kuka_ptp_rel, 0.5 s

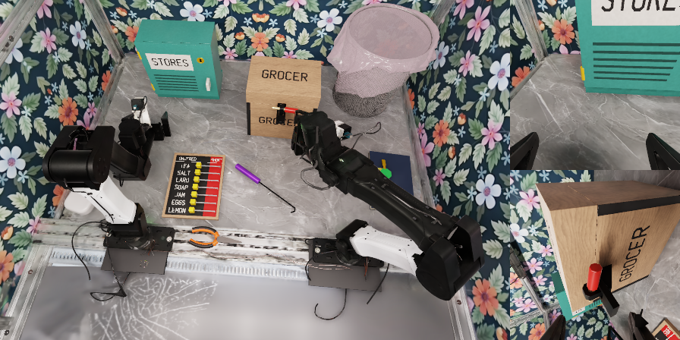R joints 40 57 41 -11 21 108, 297 -134 223, 86 25 -44, -44 -3 -90, 51. L joints 3 93 16 64 -3 1, 381 335 97, 96 11 -25, 10 -99 -4, 94. Camera -197 -49 878, 46 3 -89, 7 -100 0

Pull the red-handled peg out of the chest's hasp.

R: PTP_REL {A1 0.10, A2 -0.06, A3 -0.32, A4 0.47, A5 0.17, A6 -0.35}
R: GRIP(50.1)
